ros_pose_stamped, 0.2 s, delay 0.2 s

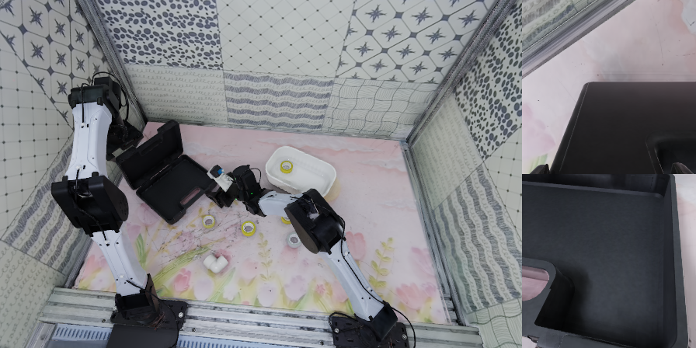R 426 200 12, 35 83 -43, 92 -39 0, 68. L 399 448 225, 14 23 -96, 82 -57 -1, 74. Camera -106 -6 886, 57 4 -82, 9 -100 1
right_pose: {position: {x: 0.4260, y: 0.1995, z: 0.0125}, orientation: {x: -0.706, y: -0.468, z: -0.442, w: 0.296}}
right_gripper: {position: 0.0676}
left_pose: {position: {x: 0.3986, y: 0.4482, z: 0.2251}, orientation: {x: -0.877, y: -0.461, z: -0.117, w: 0.067}}
left_gripper: {position: 0.0738}

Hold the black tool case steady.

right_pose: {position: {x: 0.4258, y: 0.1996, z: 0.0124}, orientation: {x: -0.705, y: -0.468, z: -0.443, w: 0.296}}
right_gripper: {position: 0.0605}
left_pose: {position: {x: 0.4076, y: 0.4599, z: 0.2244}, orientation: {x: -0.877, y: -0.456, z: -0.133, w: 0.075}}
left_gripper: {position: 0.0692}
